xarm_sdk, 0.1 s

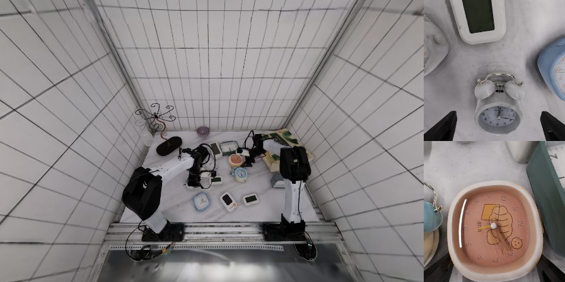R 427 -156 22, 1 60 -80, 100 -3 -1, 93. L 259 151 81, 0 1 -100, -100 5 0, 92. Camera -54 60 800, 65 0 -76, 0 -100 0
right.set_servo_cartesian([426.8, -155.9, 21.9, -179.1, -37.2, 87.7])
right.set_gripper_position(850)
left.set_servo_cartesian([259.5, 150.5, 81.4, 179.8, 0.3, -92.9])
left.set_gripper_position(841)

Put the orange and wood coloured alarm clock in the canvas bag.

right.set_servo_cartesian([427.7, -147.1, 22.8, -179.1, -37.3, 87.6])
right.set_gripper_position(846)
left.set_gripper_position(846)
